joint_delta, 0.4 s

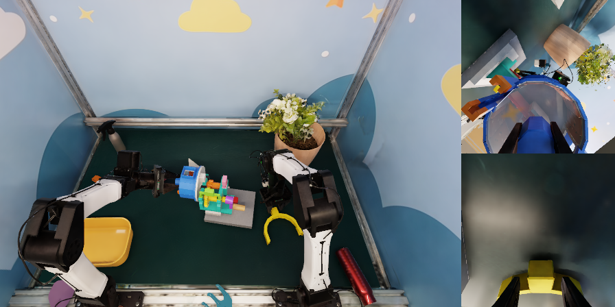R joints 13 119 85 -71 0 -2, 317 -236 32, -25 -7 -96, 26 -97 0, 46. L joints -6 97 55 -4 62 -88, 364 118 150, 22 -91 -35, 69 -10 71, 30. Camera -117 -63 898, 63 0 -77, 0 -100 0

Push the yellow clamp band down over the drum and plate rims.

R497503469535499495501 L500500500500500500470
